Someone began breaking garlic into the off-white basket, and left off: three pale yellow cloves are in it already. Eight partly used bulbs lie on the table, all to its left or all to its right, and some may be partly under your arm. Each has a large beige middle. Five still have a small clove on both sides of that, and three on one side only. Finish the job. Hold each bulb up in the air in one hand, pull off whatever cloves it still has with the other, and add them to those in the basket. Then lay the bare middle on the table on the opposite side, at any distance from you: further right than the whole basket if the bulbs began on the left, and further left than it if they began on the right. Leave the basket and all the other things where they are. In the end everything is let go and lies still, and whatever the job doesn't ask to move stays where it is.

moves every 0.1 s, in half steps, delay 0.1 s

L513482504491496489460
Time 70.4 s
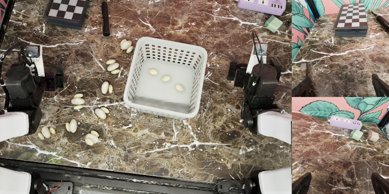C571 R582703352523544587597483483098 L419705352496546588599515497097

L525464507479492476460
L549456520474488467477
L564458526471484463500
L573496517461480463500
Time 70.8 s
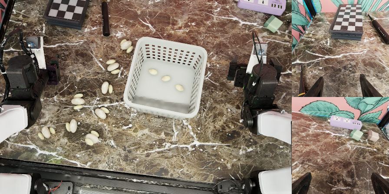C571 R582703352523544587597483483098 L425699356499552585600505498057

L571524505453478462500
L567534506451474464500
L565532508451470466500
L568524510454468467500
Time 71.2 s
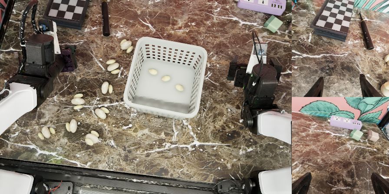C571 R582703352523544587597483483098 L438699360505567574599487505057

L568518512456468467500
L566516510456466469500
L565518508454466471500
L569518505452466474500
